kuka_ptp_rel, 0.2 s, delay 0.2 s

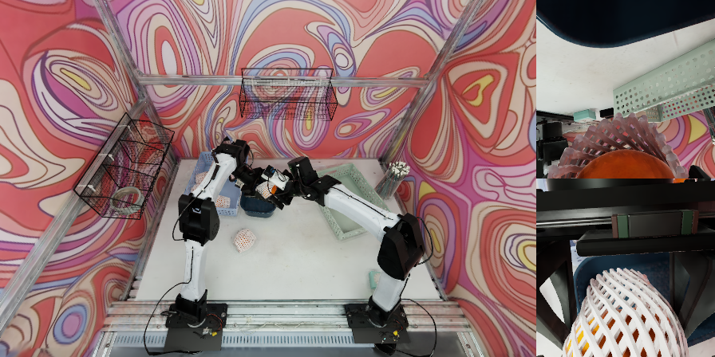R joints 37 106 91 -29 -15 -24, 384 44 205, 41 64 -65, 89 -44 13, 89. L joints -17 128 126 -83 44 -81, 398 70 181, -13 -68 -72, 91 -38 19, 69. Camera -116 64 882, 64 0 -77, 0 -100 0

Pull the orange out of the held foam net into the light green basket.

R: PTP_REL {A1 -0.01, A2 -0.09, A3 -0.07, A4 0.11, A5 -0.03, A6 0.10}
R: GRIP(71.5)
L: GRIP(63.7)
